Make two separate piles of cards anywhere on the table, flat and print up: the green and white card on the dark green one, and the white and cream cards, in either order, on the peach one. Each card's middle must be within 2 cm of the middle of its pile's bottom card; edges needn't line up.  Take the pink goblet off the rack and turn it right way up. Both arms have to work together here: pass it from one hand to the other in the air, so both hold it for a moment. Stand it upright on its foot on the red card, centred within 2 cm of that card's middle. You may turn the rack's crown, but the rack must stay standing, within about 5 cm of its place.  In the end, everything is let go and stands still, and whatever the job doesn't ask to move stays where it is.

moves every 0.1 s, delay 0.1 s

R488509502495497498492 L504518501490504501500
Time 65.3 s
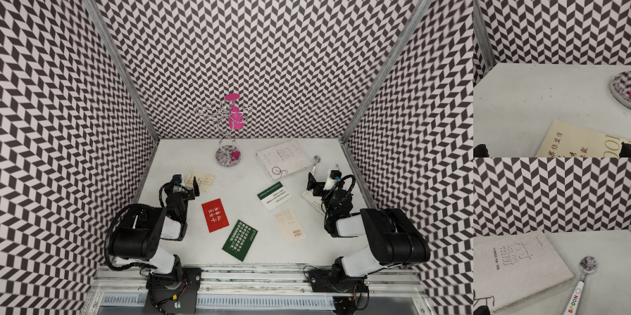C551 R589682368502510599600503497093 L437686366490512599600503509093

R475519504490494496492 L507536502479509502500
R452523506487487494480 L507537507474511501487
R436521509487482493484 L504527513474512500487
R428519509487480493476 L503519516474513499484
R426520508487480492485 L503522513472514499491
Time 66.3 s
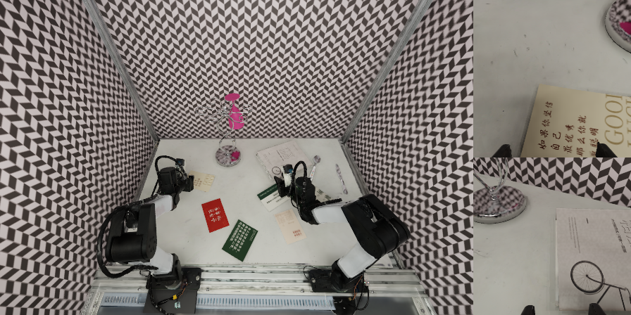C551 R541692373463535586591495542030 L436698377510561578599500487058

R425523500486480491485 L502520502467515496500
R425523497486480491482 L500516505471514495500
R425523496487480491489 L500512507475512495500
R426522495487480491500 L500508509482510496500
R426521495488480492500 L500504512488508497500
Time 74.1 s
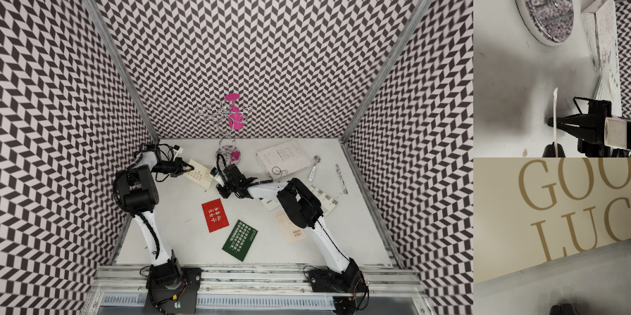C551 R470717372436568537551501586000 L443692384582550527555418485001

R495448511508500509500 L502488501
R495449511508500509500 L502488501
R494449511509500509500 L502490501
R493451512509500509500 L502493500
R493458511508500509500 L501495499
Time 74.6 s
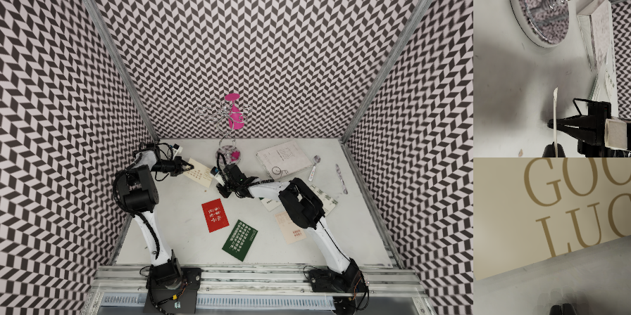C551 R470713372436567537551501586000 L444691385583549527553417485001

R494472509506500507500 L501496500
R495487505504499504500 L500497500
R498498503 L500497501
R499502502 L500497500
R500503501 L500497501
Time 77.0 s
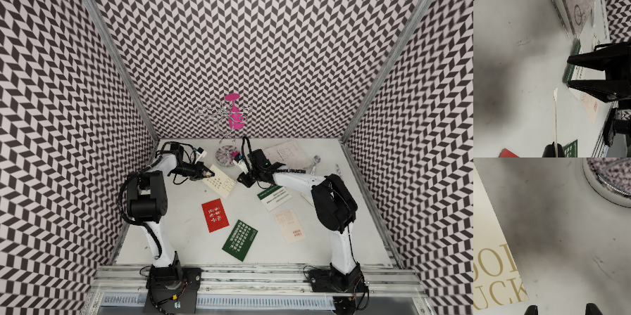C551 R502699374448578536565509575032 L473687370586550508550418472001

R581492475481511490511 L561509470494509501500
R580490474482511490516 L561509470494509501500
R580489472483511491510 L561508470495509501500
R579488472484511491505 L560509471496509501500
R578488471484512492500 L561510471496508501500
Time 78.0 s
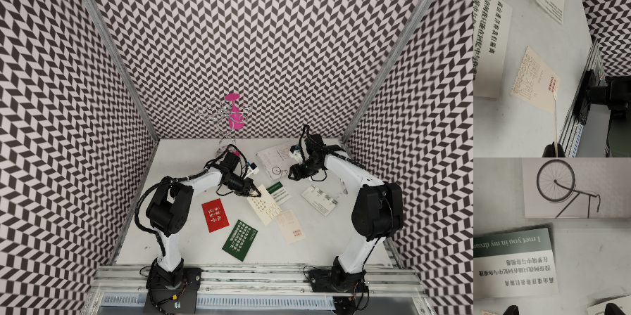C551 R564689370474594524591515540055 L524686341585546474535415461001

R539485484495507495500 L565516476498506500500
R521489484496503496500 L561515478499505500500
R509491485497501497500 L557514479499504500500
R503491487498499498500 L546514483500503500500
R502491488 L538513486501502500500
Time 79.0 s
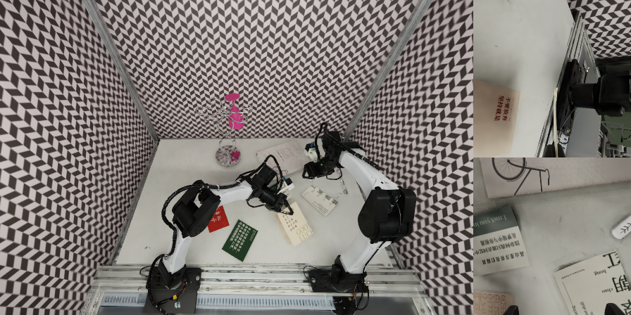C551 R576684367479595522594513532055 L552689324580543458525413458001

R498503498 L501518509
R498503498 L503517506
R498503498 L503517505
R498503498 L503517505
R498503498 L503517505
R498503498 L502516504
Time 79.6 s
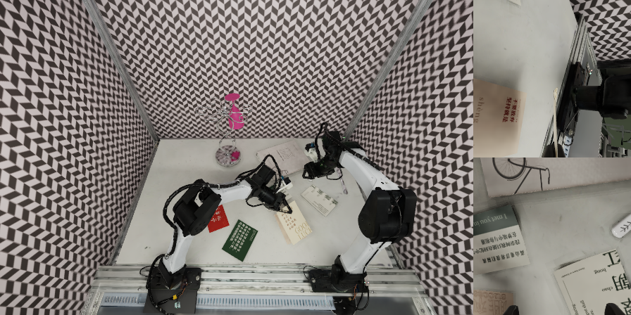C551 R576684367479595522594513532055 L551691326580543459526413459001

R499503498 L501511504
R499503498 L500505503
R500503498 L500502502
R500503498
R500502499
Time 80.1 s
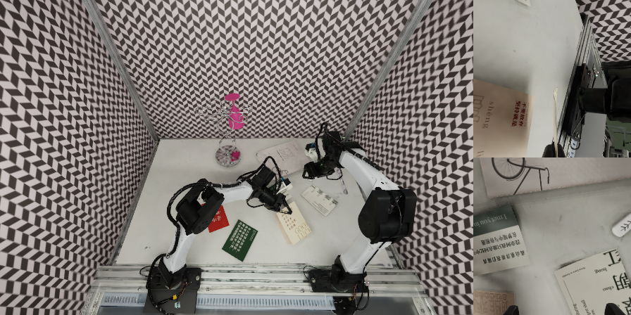C551 R576684367479595522594513531055 L552694326580544460527413458001

R500502499
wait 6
L499511500
L500521500500500499500
L500525500
L500523499499500500500
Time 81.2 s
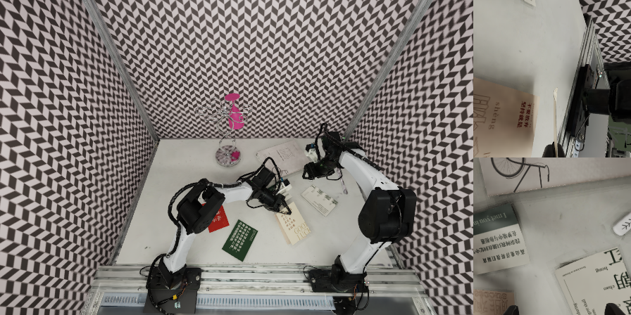C551 R576685366479595522594514531055 L552697327580544460527413458001

L501510501
L503500502
L503499502
L502501501
L501503499501502498514
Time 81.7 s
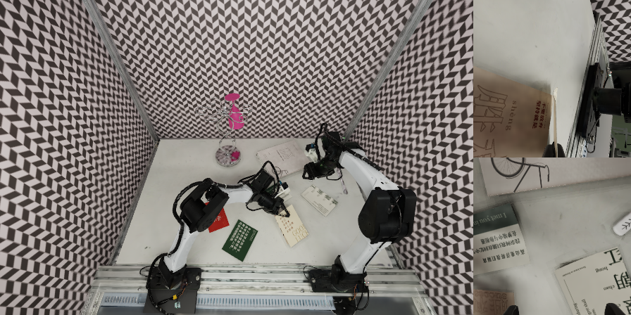C551 R576685366479595522594514531055 L551702327580545460528413459001

L499504498501503498514
L494510504500503498514
L490515510500503499505
L486519514499503499506
L485520514498503500500
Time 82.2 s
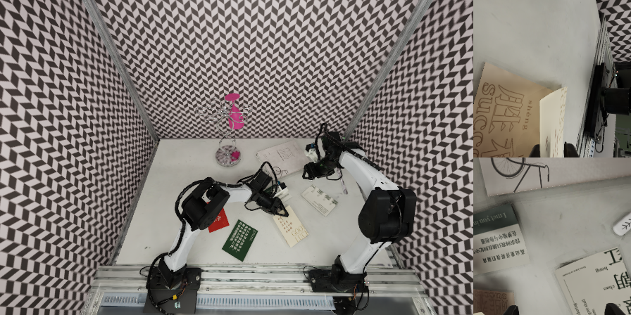C551 R576685366479595522594514531055 L549707329580545460529414459018

L486511514498504499500
L486503515497504499500
L486486517497504498500
L485474519497503498500
L490459518500503497500
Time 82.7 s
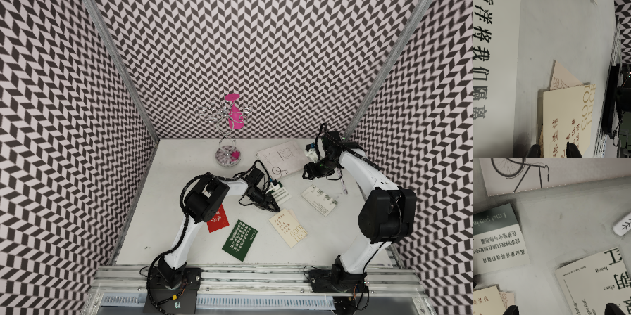C551 R576685366479595522594514531055 L543712338579547460532414461020

L496449516502502495500
L499458506502503496500
L501467499501503496500
L501473495501503496500
L502475496501503495500
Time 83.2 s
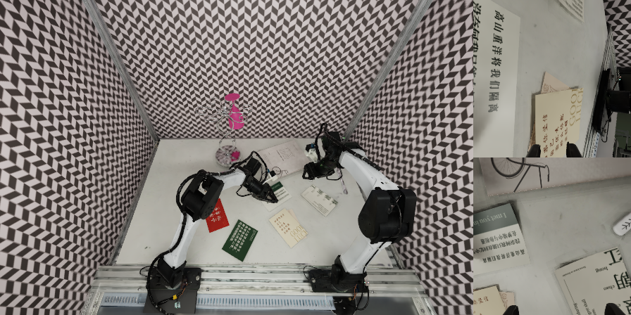C551 R576685366479595522594514531055 L540705344579547461532414461020

L503474497502503495500
L503474497502503495500
L503476498502502495500
L503482499502502496500
L502492499
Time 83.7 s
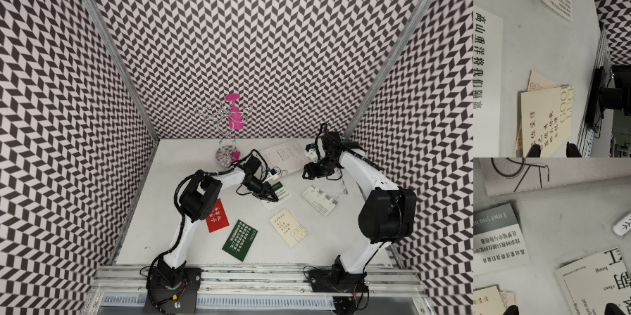C551 R576685366479595522594514531055 L541699344580545460529413459020

hold
L500505499
L500506499
L500505500
L500505500
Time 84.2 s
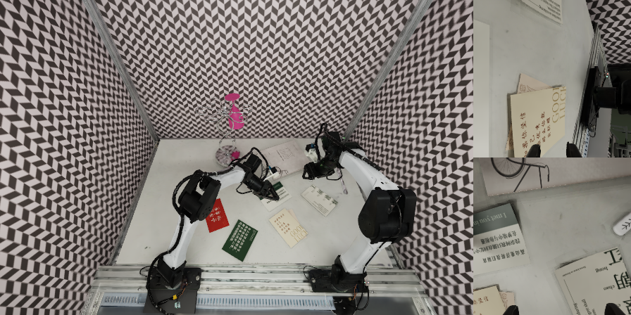C551 R576685366479595522594514531055 L541697344580544460527413458020

L500505500
L500505500
L500505500
L500505501
L500505500
R507503498498512501500 L508510510511501501500
R515507495496524502500 L517515519523503502500
R524514486493536503500 L532514530536505501491
R534515481492543502500 L545511535544507500491
R540513478493547501500 L552507537548508500490
R540511478495549501500 L553507539550507500495
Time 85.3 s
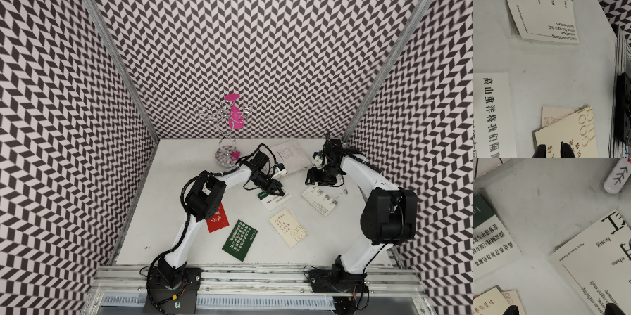C551 R582692359482597515598519498055 L550700352579554470523429433010

R539512478495548500500 L551508539549506500492
R539514477495547500500 L549508540548504499500
R537513480495543499500 L546507537544503499500
R535513480496540499500 L543505533540502498500
R529508487498532498500 L537501527533501497500
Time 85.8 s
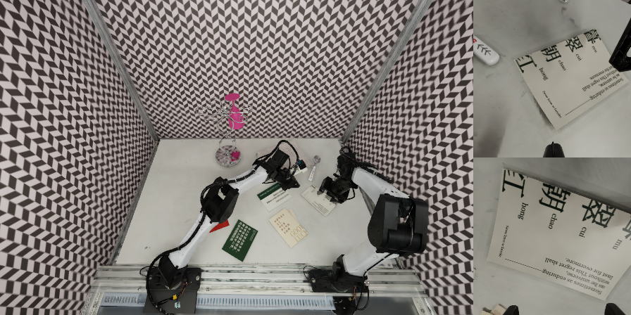C551 R595701348486599510581517444055 L571702363579561494513474404000

R525505492501525497500 L532498523528501496500
R517506499502516497500 L520504516519500498500
R512508501502509497500 L510511512512499499500
R507508501502504497500 L503514507506498500500
R505508500501501498500 L501514505503498500500
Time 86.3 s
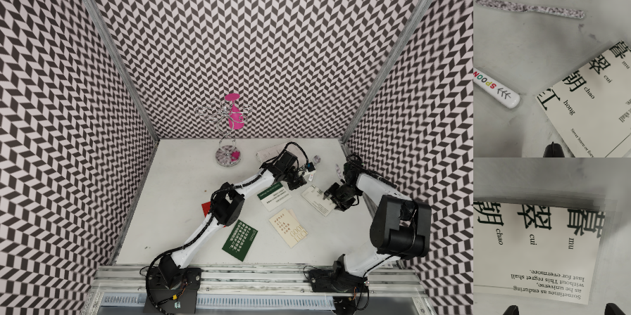C551 R600706343488599509565515426055 L579704368581559505509497400000

R505505500 L500514504502498501500
R505502502 L501510504502498500500
R506501503501501497500 L501508505503498500500
R506501502 L501508505503498500500
R505501501 L501508504502498500500
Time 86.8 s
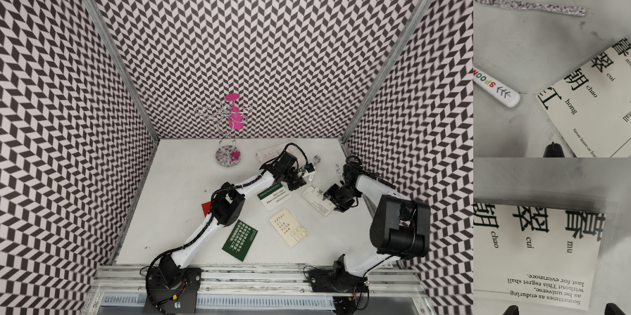C551 R600707343488599510565515426055 L579706368581559505509497400000

R505501501 L501508504502498500500
R505501500 L500507504
R504500500 L500506503
R503500500 L500504502
R502500500 L501502500
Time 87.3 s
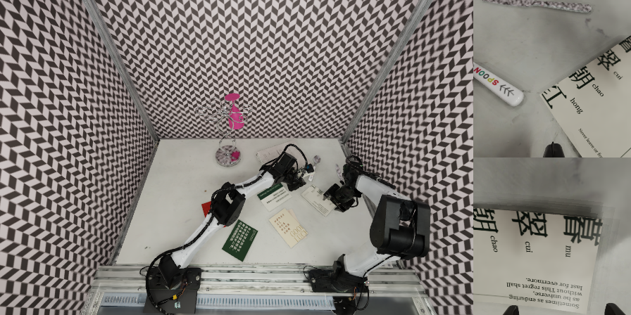C551 R600707343490599510565514426055 L579707369581559507510499401000

hold
hold
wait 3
R504511503501502500500 L506507500501500499500
R508523507502503500500 L512515500
R507527505 L511519500
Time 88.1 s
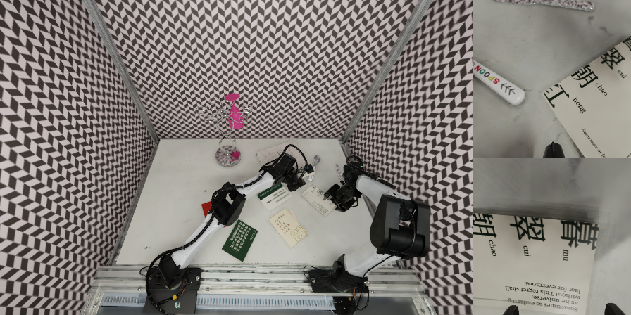C551 R602708344491599511564514425055 L579709370580559508511499401000

R504523504 L509517499
R501514505 L505508500
R500510506 L503505501
R499510504501500500500 L501511500500499500500
R498510501499501501500 L499516499
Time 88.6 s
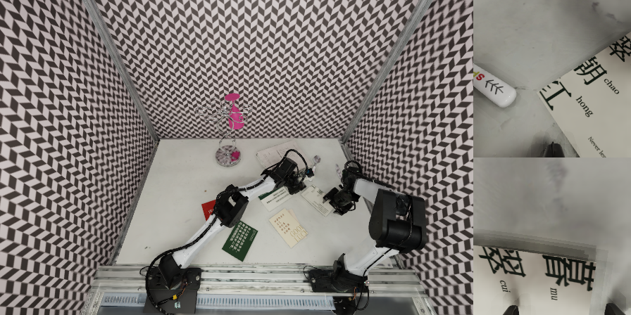C551 R603716344491599511563514423055 L582716370581558508510500401000

R494509503 L499513498
R491508507 L498513497498499502500
R488507510 L498514497497499503500
R486507513 L497514496497500503500
R485506514499498501500 L497513496497500503500
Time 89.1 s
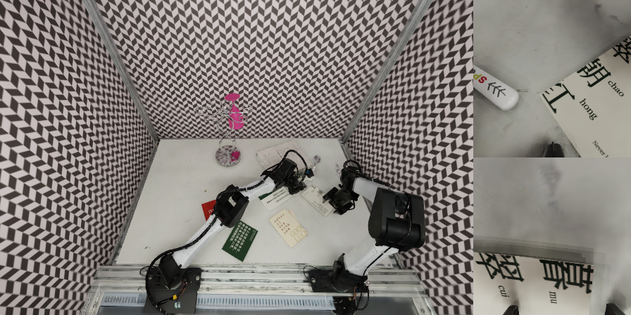C551 R603716344493599509560512421055 L582716370582557510510502401000

R483505515 L497513496497500503500
R482504515500498502500 L497513496497500503500
R482504514500497503500 L497513496497500503500
R483500511500497504500 L497513496497500503500
R485495507501497506500 L497513496497500503500
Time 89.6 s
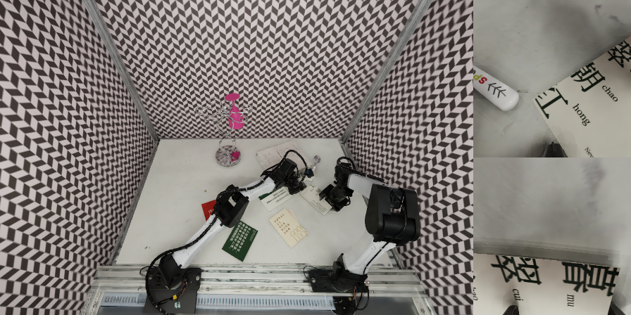C551 R600716348495600507562509422055 L582716370582556510510502401000

R485487508504497508500 L497513496497499503500
R485480512507496509500 L496512496497499503500
R485471518514495512500 L496512496497500503500
R484463525520495514500 L496512496497500503500
R485460527526494516500 L497512496498500503500
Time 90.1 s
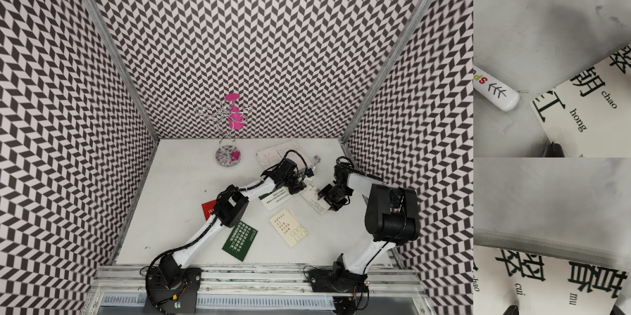C551 R598716347490599506562511422055 L582716370582556510511501401000

R484462527529494518500 L497512496498500503500
R483469524530493520489 L497511496498500503500
R483472523531493521489 L497510496498500503500
R483472525533492521486 L497511496498501503500
R483470527535491520492 L497511495497501503500
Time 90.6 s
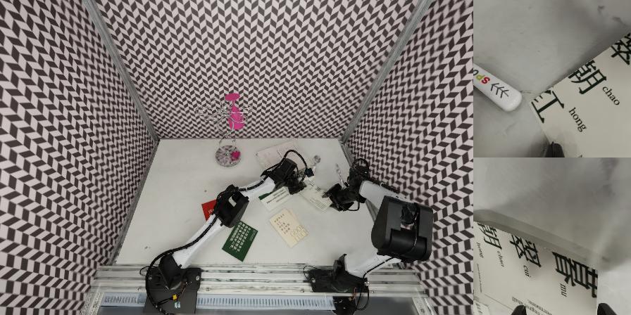C551 R599709348475593528555537425043 L582716371582556511511502401000

R483467528535491519490 L497510495497501503500
R486468523533492517494 L497510495497501503500
R493477512527495515491 L497510495497501503500
R495484504522496513494 L497510495497501503500
R492487500514496510471 L496511494497501504500
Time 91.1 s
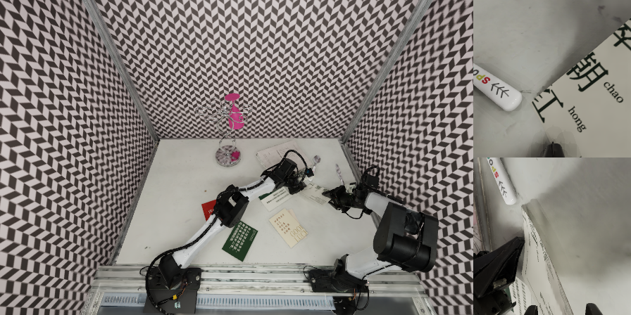C551 R596705352458575551545566440030 L582716371582556511512502401000

R490486499508496508474 L494511493496501505500
R489469507510494506490 L489496492495502505500
R493471503505497503500 L484482491495502505500
R496472502505498503500 L483475491496502505500
R497474502506498502500 L484470493497501504500
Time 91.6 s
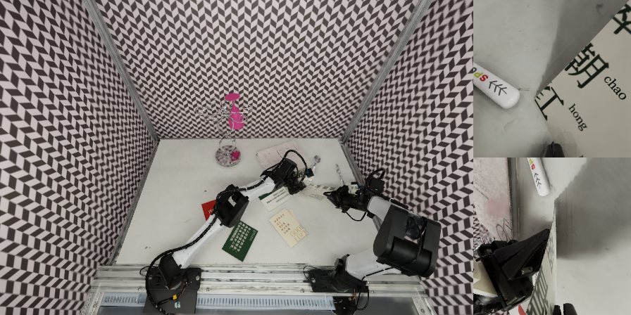C551 R595699352449563558538577450001 L581716370581558509511500401000

R498477503507498503500 L489466499
R498479504507498503500 L493462503
R498478505508498502500 L495459505503501497500
R498478505508498502500 L496456506504500496500
R498478505508498502500 L497453507504500495500
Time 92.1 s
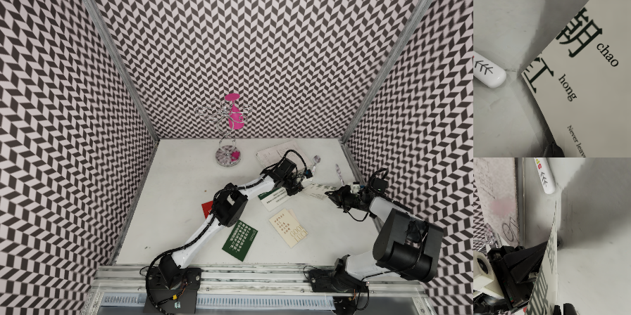C551 R595697351449562560537578450001 L578716367578563506511496401000

R498478505509498502500 L497450508505500495500
R498479505508498502500 L499448510506500494500
R497481505508497501500 L499448510506500493500
R497483505507497501500 L500448511506500493500
R496484505507497501500 L501448512507500493500
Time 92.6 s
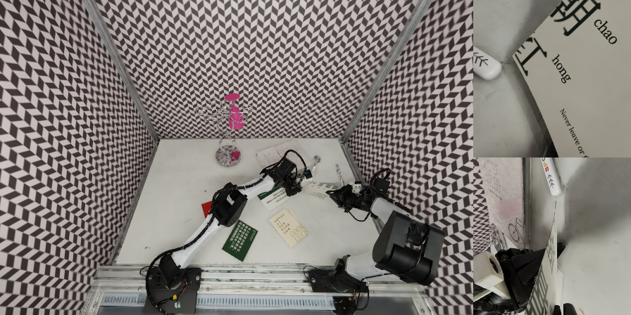C551 R596695351449561561536580451001 L577716366576565505511494401000

R497484505507497501500 L502448512507500492500
R497484505507497501500 L502448512507500492500
R497485505507497501500 L502448513507500492500
R497487505506497501500 L504449511507501492500
R498490504504498500500 L507449510508501491500
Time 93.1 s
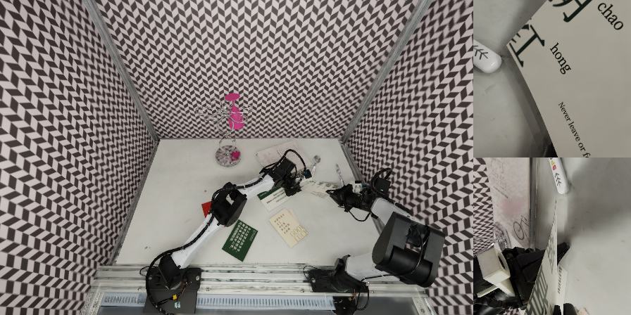C551 R595693352448558562535581453001 L575716366575566504512493401000

R500494504503499499500 L510451509509501490500
R501498502 L510457508508501490500
R500502500 L509470507506501492500
R500503500 L508485503504502495500
R500504499 L505500501
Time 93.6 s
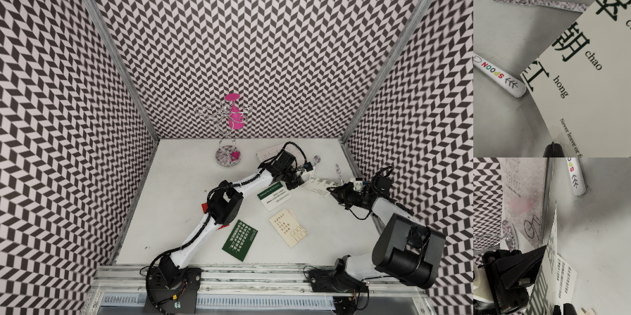C551 R595690353447555564535583458001 L576702369579560508512499401000

R500504499 L502508499
R501504499 L500512498
R501504498 L500513498
R501504498 L500514498
R500504499 L499513498
R500504499 L499513498
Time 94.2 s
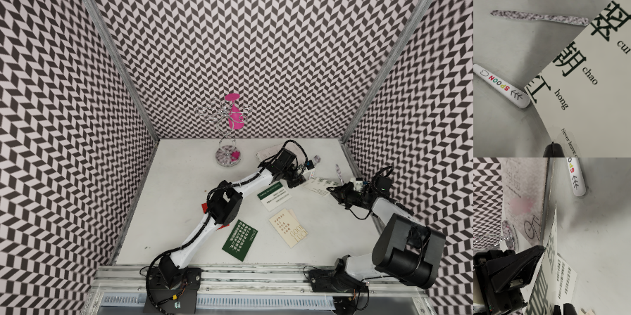C551 R595690353447555564536583458001 L577700369581558509511500401000

R500503498 L499512499
R500503498 L500511498
R499502499 L500508499
R499502499 L500502499
R499502499 L500498499
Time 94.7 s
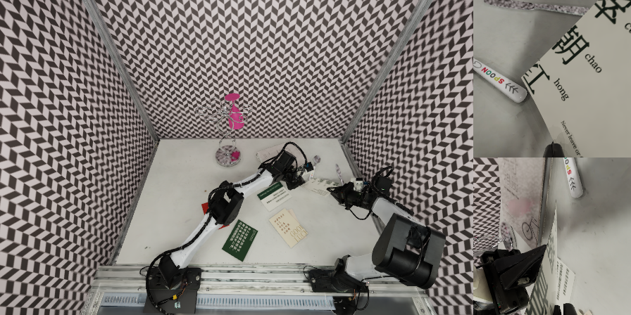C551 R596690353448556564536583457001 L577704369580559508510499401000

L500496500
L500496500
L500496500
L500497500
L500497500
L500497500
L500497500
L500497500
R489500491499496502500 L492489506501496498500
R477500483499493503500 L484482513502493497500
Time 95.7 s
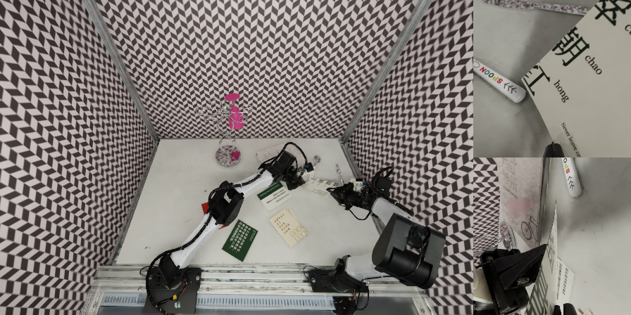C551 R595691353448556564536583457001 L577704369580560508510499401000

R461499471499489504500 L466477513502489497500
R450496463501485504500 L453466515503486496500
R445493460502483505500 L445462513505483495500
R446494459502483505500 L446463512507481493500
R446495458501482506500 L448473502507480492500
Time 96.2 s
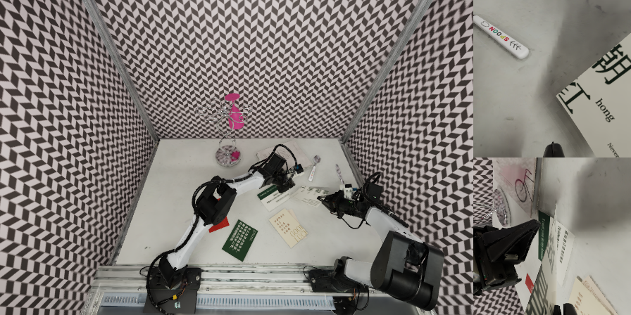C551 R581691341438556556540583461001 L562703366577563513519497402000

R448496458500482506500 L450484494506479493500
R452495460500482506500 L446491488506478493500
R455496462500483506500 L443492485506478492500
R463495467502484505500 L443496482506479493500
R469496471503484504500 L446500482505480494500
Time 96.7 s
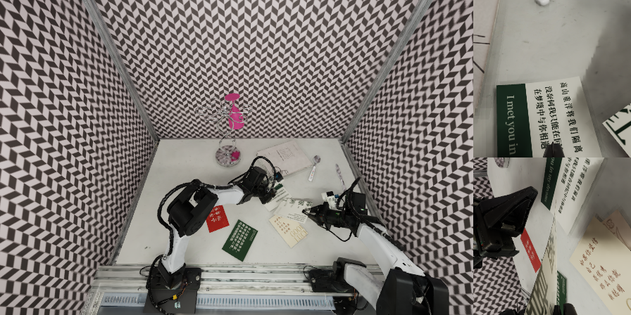C551 R563691328426553542545585472001 L541704357573562528537498407000

R486501481502490503500 L457504486504484495500
R498507487500495503500 L465506487503487496500
R505509492499499502500 L481501496503491497500
R507509495499501502500 L491495501503495497500
R504504497 L498489505504496496500
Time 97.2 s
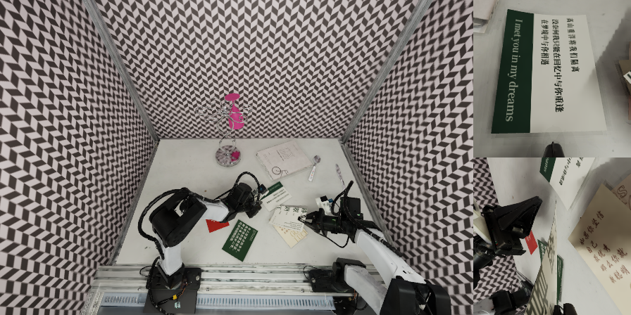C551 R558693321422551535546586477001 L524710346568563538550499414000

R501500497 L498490504503497496500
R498498497500498502500 L498491504503497497500
R498497497500498503500 L497493503502497497500
R498497497500498503500 L497493502502497498500
R498497497500498503500 L497493502502497498500
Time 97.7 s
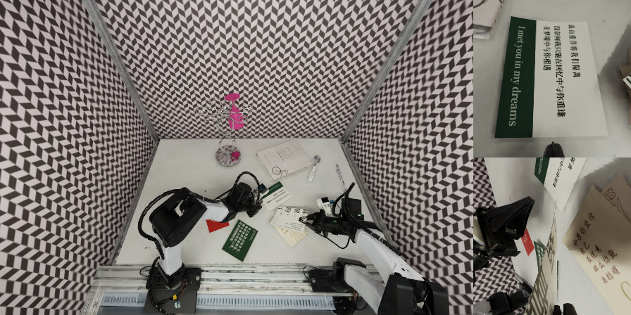C551 R559695320422552535546586477001 L525709347568561540551499414000

R498497498 L496495502501497498500
R499497499 L497497501
R499498500 L498500501
hold
R500499501
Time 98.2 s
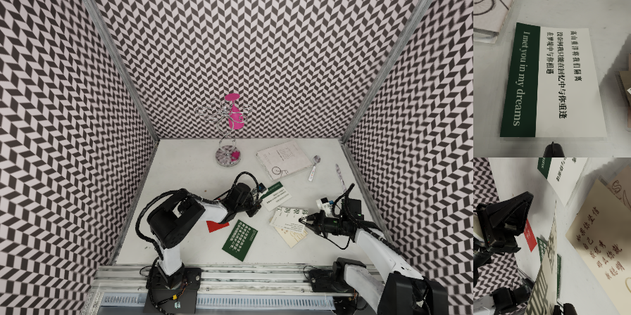C551 R559694320420550534545587478001 L524708347569559542552499415000

R501499502
hold
hold
R500498502
R500498501
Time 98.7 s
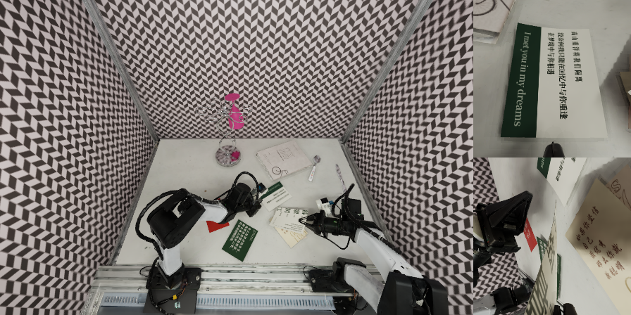C551 R559694320420550534544587477001 L524708347569559542553499415000

R500498502
R503507505503500499500
R507516507504500499500
R506520505503500499500
R502521499501500500500
R499514496
R499507499503499500500
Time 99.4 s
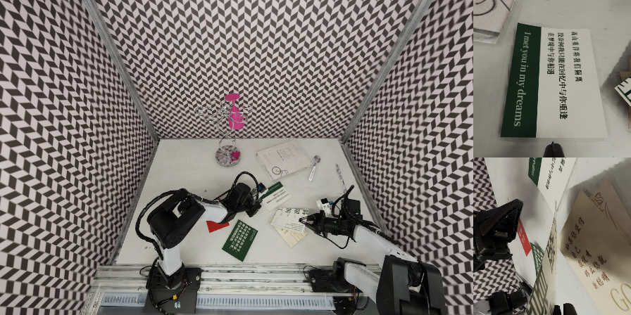C551 R560699321421550535545587477001 L524708347569559542553499415000

R499506499
R499508498
R497510493502497500514
R496511489503495499514
R502517486502495499515
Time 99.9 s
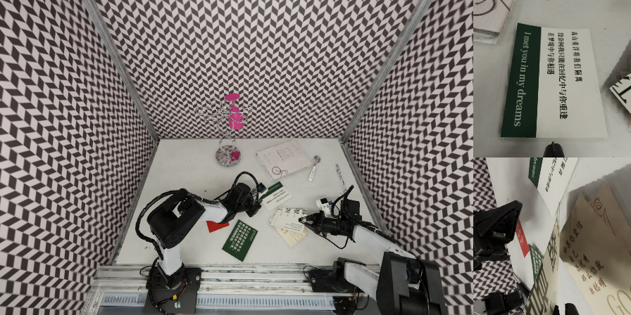C551 R560700322420549535545587481008 L524708347569559542553499415000

R509523484501496499500
R513527479498497500506
R512527473497496500500
R511519467495495502500
R512512464493495503500
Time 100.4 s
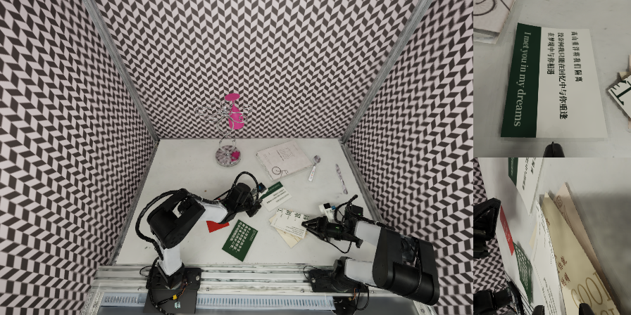C551 R565707319421550535547586481021 L524708347569559542553499415000

R514493469493496504500
R515478473494497505500
R515467482498498501500
R513463487500498500500
R502473487498497500500
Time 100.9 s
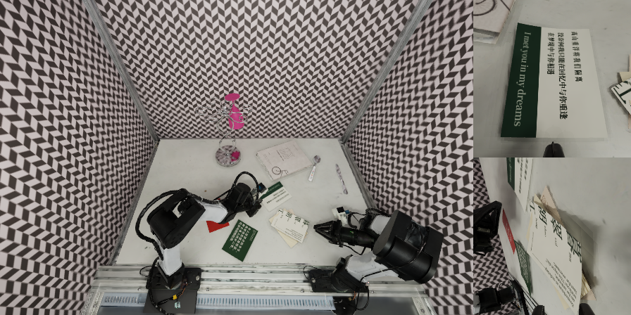C551 R577703315422550538545587479021 L524708347569559542553499415000

R495485486496496502500
R489496483493496504500
R490500485493497504500
R492500487493498503500
R492501488493499503500
